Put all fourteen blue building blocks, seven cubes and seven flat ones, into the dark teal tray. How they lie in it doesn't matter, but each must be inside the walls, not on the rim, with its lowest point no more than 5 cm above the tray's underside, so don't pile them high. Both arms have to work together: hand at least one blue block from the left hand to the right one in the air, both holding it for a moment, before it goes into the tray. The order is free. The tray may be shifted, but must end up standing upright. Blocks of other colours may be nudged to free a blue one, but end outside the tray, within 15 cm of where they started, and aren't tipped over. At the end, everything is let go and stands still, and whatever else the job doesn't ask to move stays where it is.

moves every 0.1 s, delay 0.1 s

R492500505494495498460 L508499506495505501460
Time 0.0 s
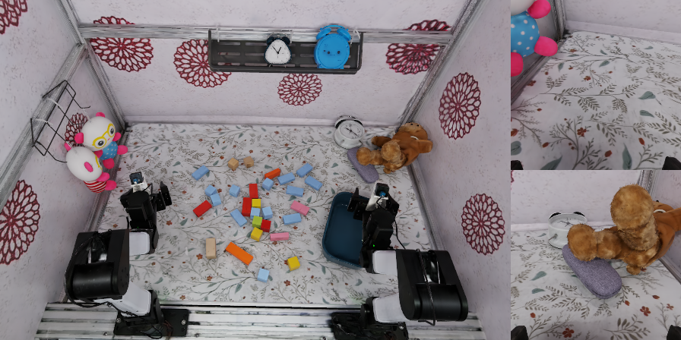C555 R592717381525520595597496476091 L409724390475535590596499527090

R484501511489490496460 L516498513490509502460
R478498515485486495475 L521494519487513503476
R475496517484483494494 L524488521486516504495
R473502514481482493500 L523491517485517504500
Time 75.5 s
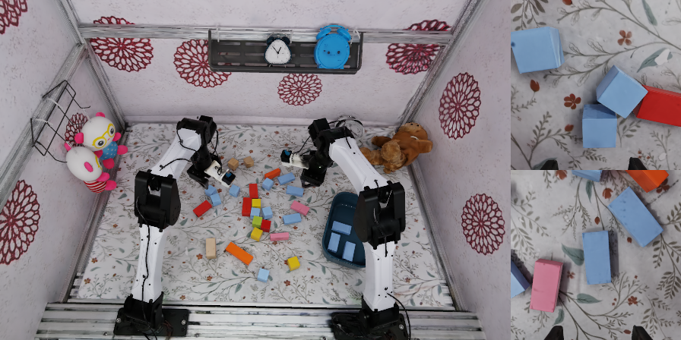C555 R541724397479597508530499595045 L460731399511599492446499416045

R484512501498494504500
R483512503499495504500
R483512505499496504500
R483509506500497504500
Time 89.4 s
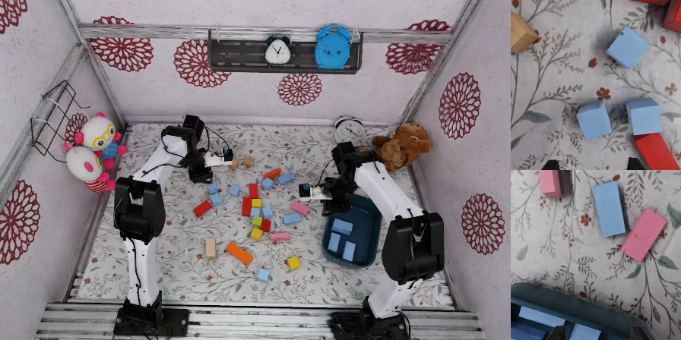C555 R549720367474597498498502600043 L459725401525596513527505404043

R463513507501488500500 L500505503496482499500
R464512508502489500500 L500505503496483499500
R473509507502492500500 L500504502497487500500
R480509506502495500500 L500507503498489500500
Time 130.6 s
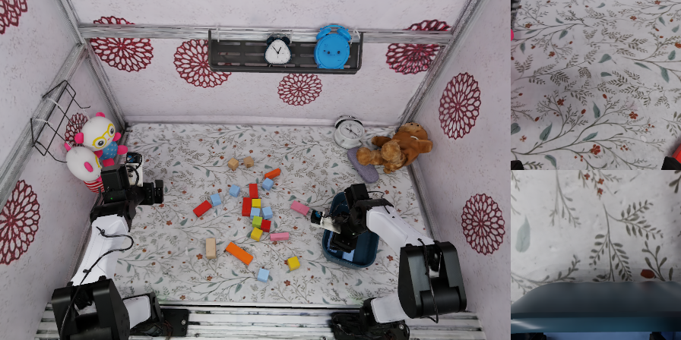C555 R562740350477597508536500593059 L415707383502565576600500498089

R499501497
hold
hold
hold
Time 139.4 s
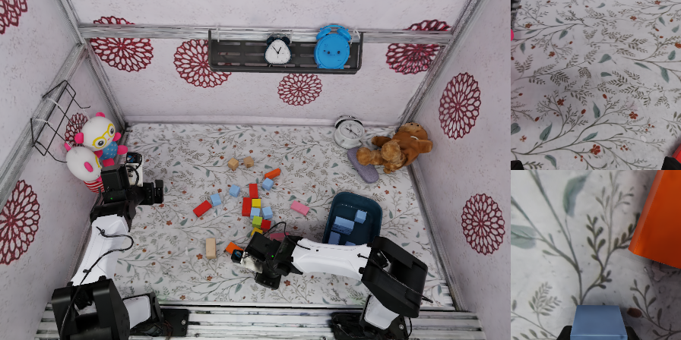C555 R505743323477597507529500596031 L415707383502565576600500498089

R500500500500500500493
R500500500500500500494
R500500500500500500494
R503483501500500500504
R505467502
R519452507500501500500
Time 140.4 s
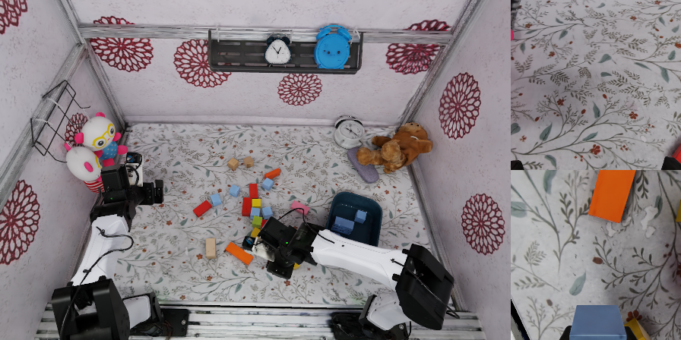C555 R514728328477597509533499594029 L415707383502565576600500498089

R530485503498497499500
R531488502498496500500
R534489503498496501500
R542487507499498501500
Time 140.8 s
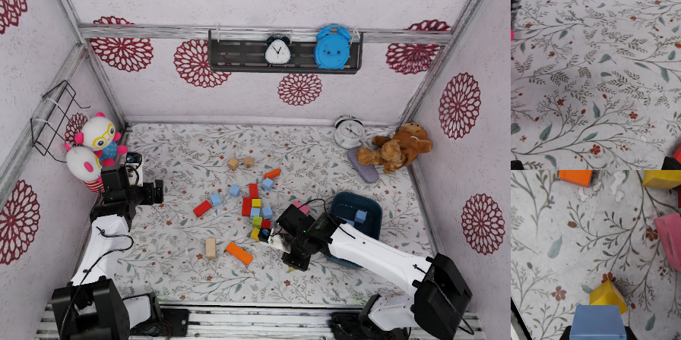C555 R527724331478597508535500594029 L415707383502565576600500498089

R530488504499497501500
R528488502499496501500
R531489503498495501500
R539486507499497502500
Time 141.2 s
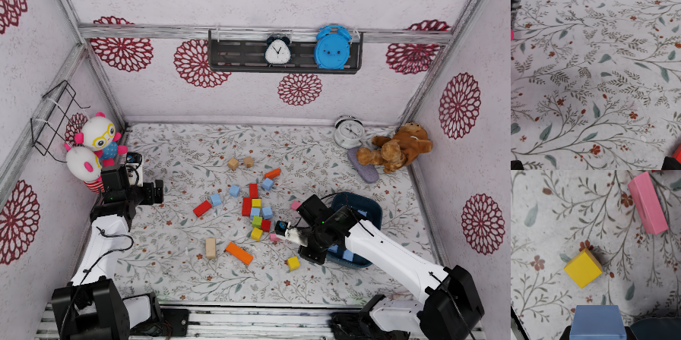C555 R536722334479597509536500593029 L415707383502565576600500498089

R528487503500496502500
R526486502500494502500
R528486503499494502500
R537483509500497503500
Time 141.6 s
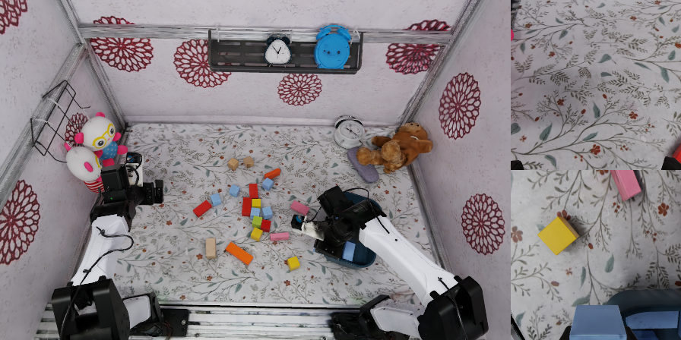C555 R547720337479597508537500593029 L415707383502565576600500498089

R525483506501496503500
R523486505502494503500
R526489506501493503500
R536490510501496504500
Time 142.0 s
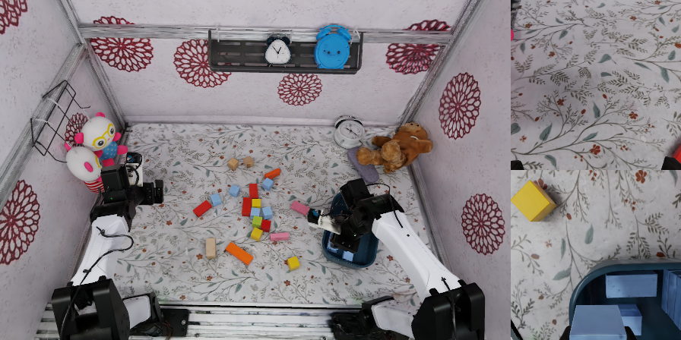C555 R558718340479598508539501592029 L415707383502565576600500498089

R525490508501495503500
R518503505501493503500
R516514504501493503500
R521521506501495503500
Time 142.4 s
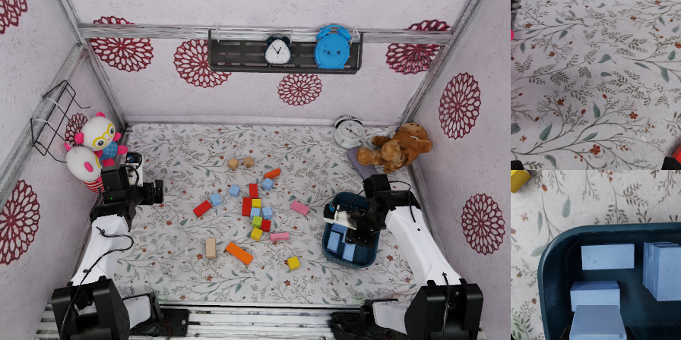C555 R568718343479597508539500592029 L415707383502565576600500498089

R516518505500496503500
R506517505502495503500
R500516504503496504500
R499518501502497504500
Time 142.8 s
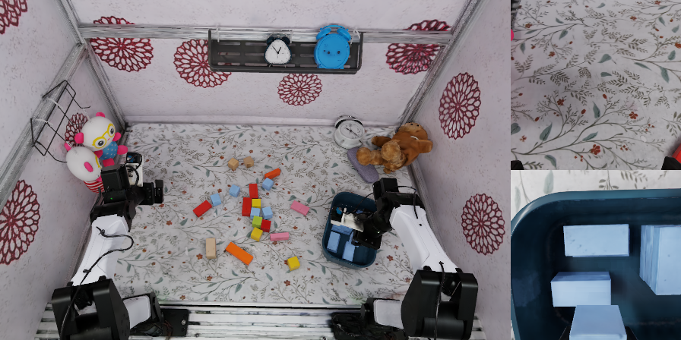C555 R574726344479597507537501593029 L415707383502565576600500498089

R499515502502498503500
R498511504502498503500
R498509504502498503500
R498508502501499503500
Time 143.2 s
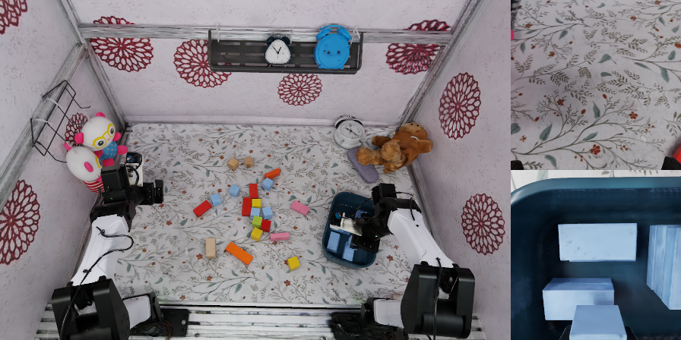C555 R574731344479597507537501593029 L415707383502565576600500498089

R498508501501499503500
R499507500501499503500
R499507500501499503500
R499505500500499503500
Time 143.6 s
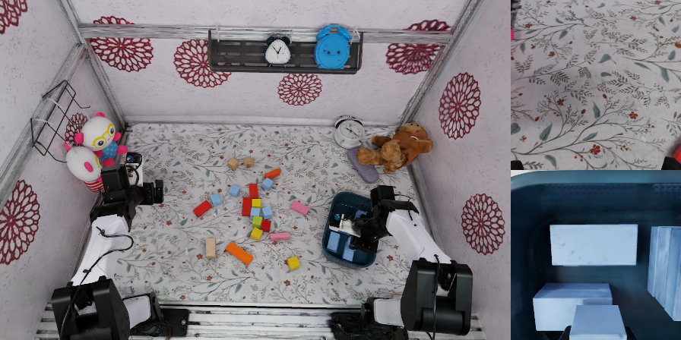C555 R574734345479597508536500593029 L415707383502565576600500498089

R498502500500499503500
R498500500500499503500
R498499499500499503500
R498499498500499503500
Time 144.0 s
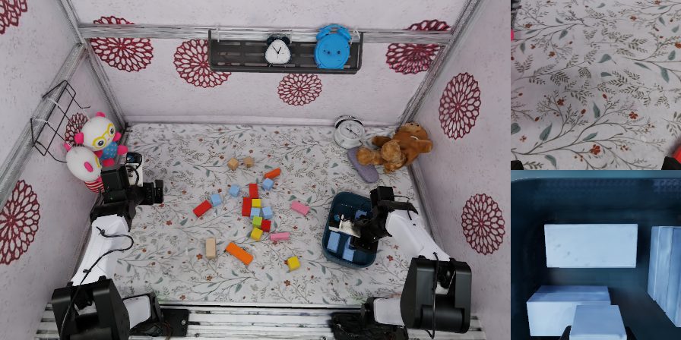C555 R575735345479597508536500593029 L415707383502565576600500498089

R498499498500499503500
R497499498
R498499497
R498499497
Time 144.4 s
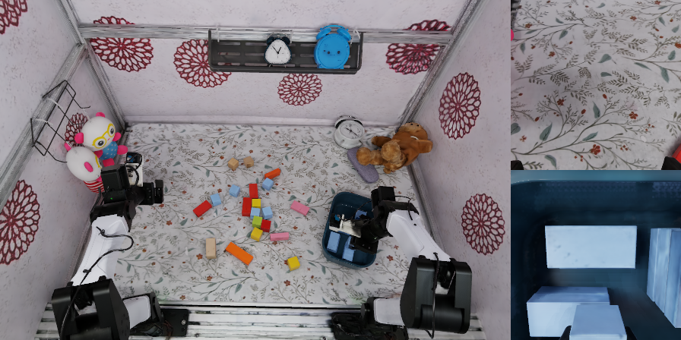C555 R574735345477597509535500594029 L415707383502565576600500498089

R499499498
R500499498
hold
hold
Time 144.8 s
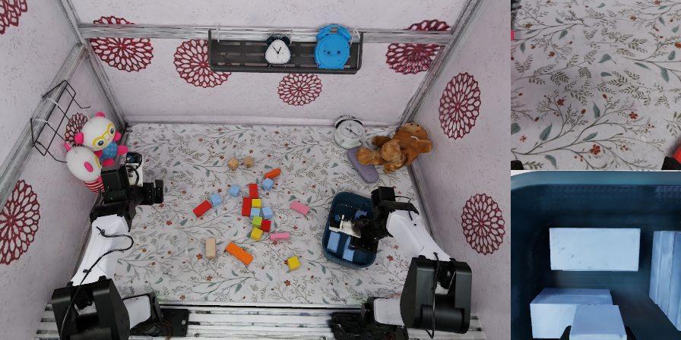C555 R574735345476597508535501594029 L415707383502565576600500498089

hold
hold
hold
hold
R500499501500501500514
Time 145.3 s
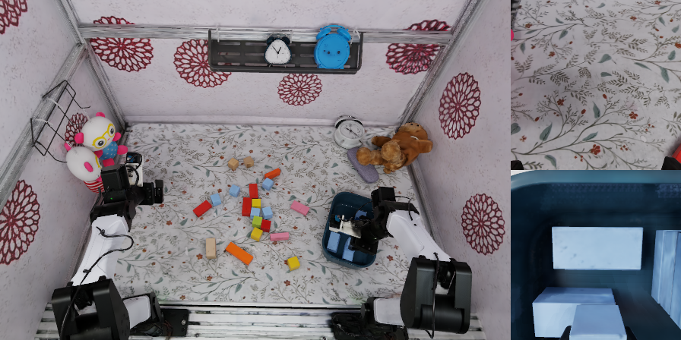C555 R574735344476597508535501594029 L415707383502565576600500498089

R500500501500501500511
R500500501500501500507
hold
hold
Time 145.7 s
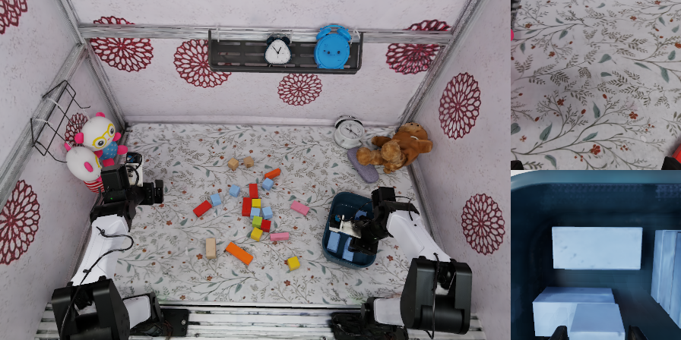C555 R574734344476597508535501594040 L415707383502565576600500498089

hold
R500483501
R500466501500499500500
R492449506501495501500
R483441508501491502500
R471460507498488502500
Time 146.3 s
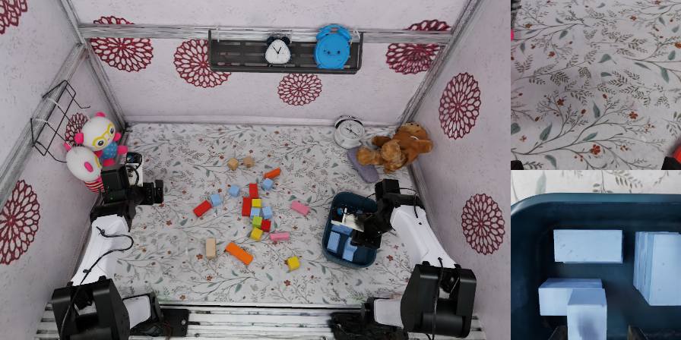C555 R574724347476596510535499594040 L415707383502565576600500498089

R460480506496486503500
R457497508494487503500
R471502507495492502500
R471502513498493502500
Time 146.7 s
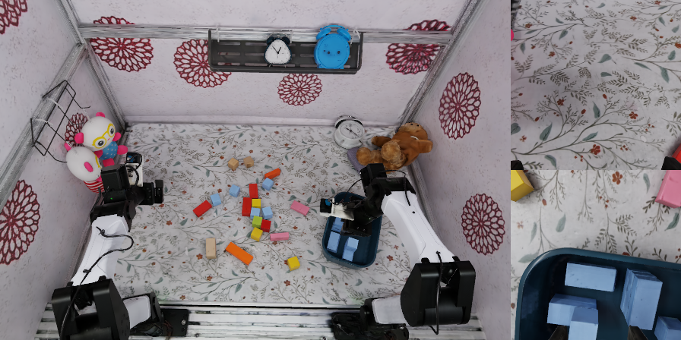C555 R562717351472596504519501598040 L415707383502565576600500498089

R467504516500492502500
R458507521500489503500
R468506518501493503500
R469506520502493503500
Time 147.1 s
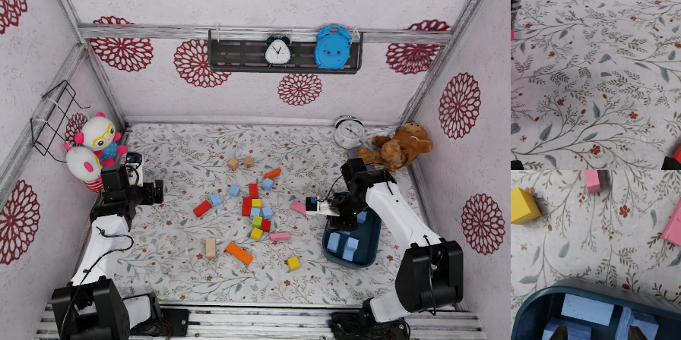C555 R552719354471596499510504599040 L415707383502565576600500498089

R466505522502491503500
R456508526502488503500
R466507520502491503500
R467508518502491503500
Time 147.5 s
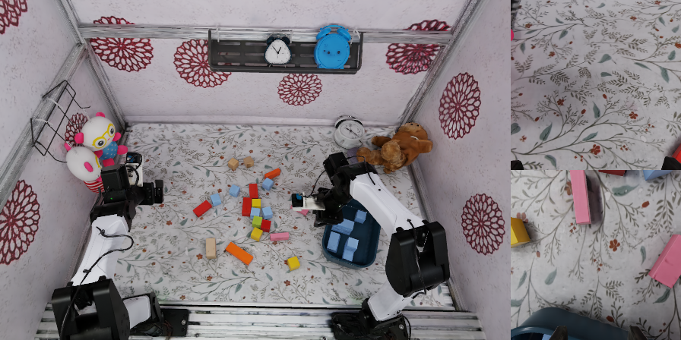C555 R542722360469595496500504600040 L415707383502565576600500498089

R465507519502491504500
R456509524502488504500
R465508518501490503500
R466508517501490503500
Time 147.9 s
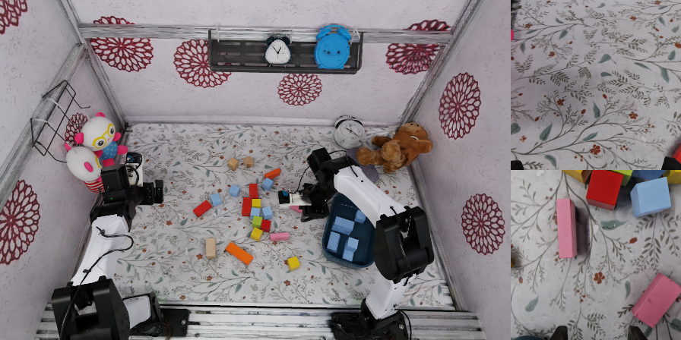C555 R534724365468595494493504600040 L415707383502565576600500498089

R464508517502490503500
R459510519501488503500
R466511513500490503500
R471510510500492502500
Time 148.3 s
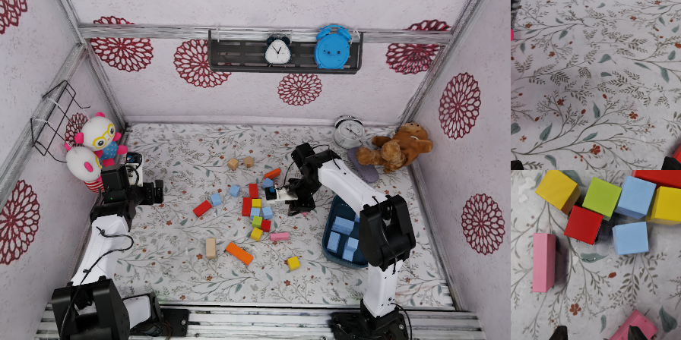C555 R523726371466594492484502599040 L415707383502565576600500498089

R476508508500493502500
R475506509500493502500
R477508507500493501500
R481509504499494501500
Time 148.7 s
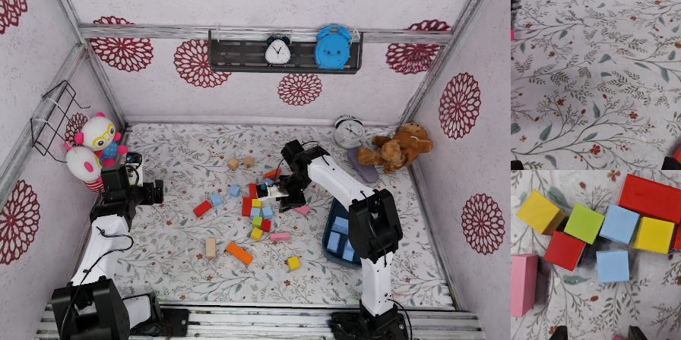C555 R518727375465593492479501598040 L415707383502565576600500498089

R484508502499495500500
R485507502499495500500
R485507502499495500500
R485508501499495501500
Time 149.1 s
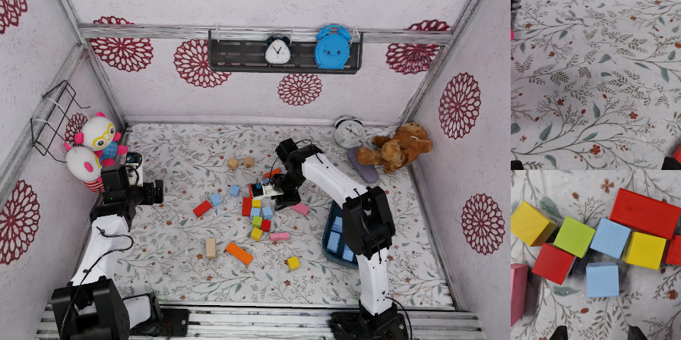C555 R515728376465593491477500597040 L415707383502565576600500498089

R486509501498495501500
R488508500498496500500
R490507500499497500500
R492506498499497500500
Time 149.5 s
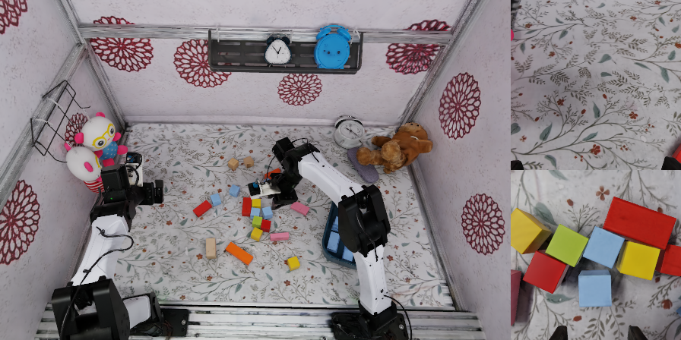C555 R513729377465593490476501597040 L415707383502565576600500498089

R493505497499497500500
R494506498499497500500
R494505498499497500500
R494505498
R496504499
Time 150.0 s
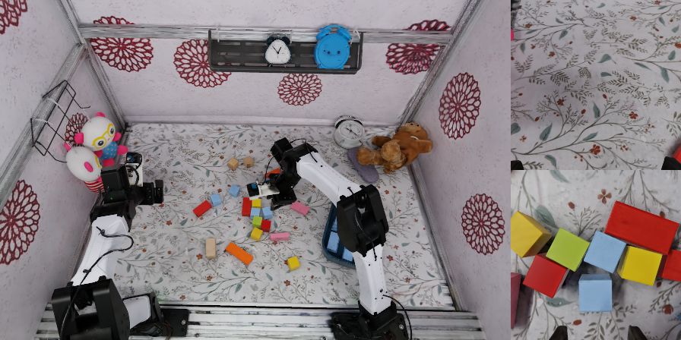C555 R512729377465593489474501597040 L415707383502565576600500498089

R498502499
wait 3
R498509500
R497517498
R497519498
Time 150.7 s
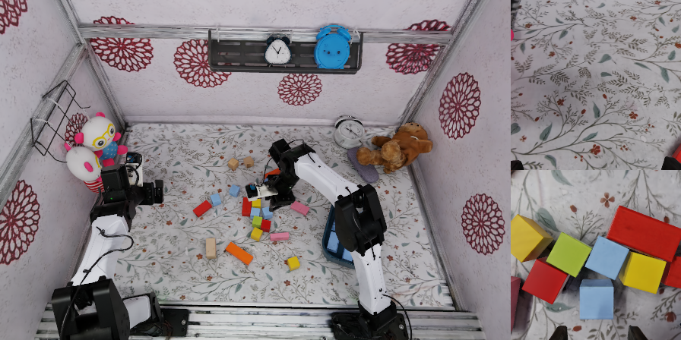C555 R510731377465593489473501596040 L415707383502565576600500498089

R497523497
R497521499
R498521499
R498519499
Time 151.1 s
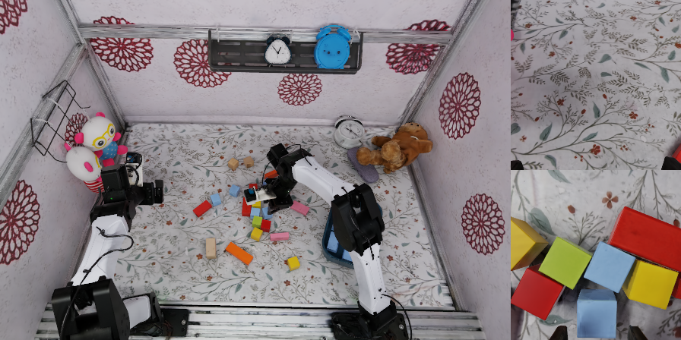C555 R510736376465593488471501596040 L415707383502565576600500498089

R499515499
R499513499
R500514498
R500515498
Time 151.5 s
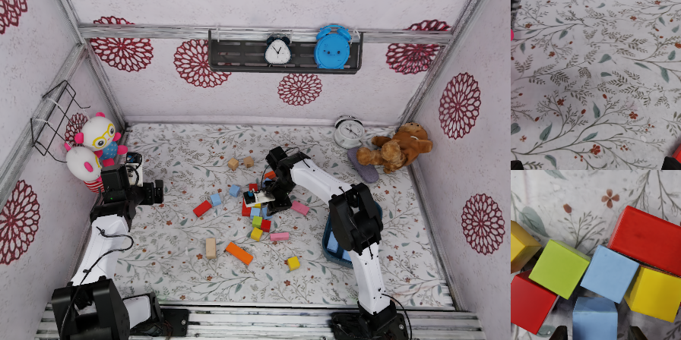C555 R509739376464593489471500596040 L415707383502565576600500498089

R500516497
R500514497
R501511497
R501508498
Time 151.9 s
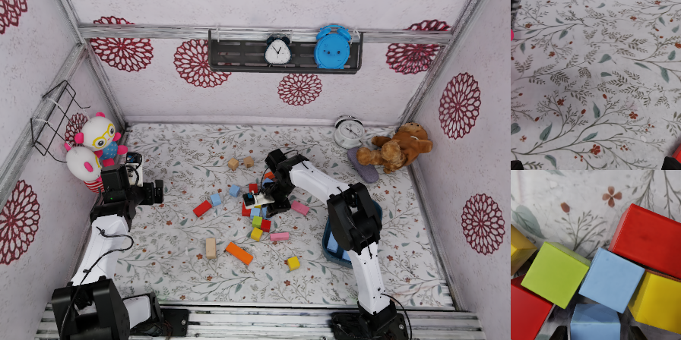C555 R508741376465593489471500596040 L415707383502565576600500498089

R502507498
R502507497
R502507497
R502506498
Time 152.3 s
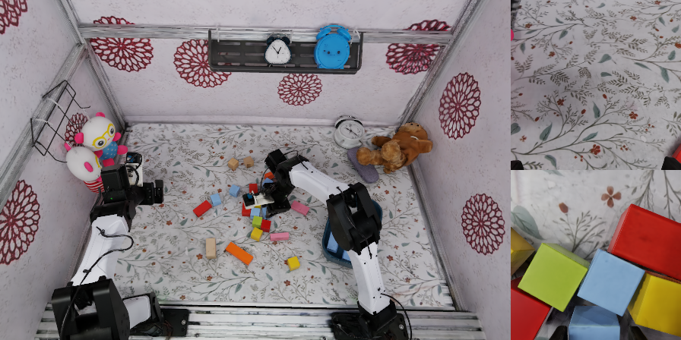C555 R509742376465593489472501596040 L415707383502565576600500498089

R501503499
hold
hold
hold
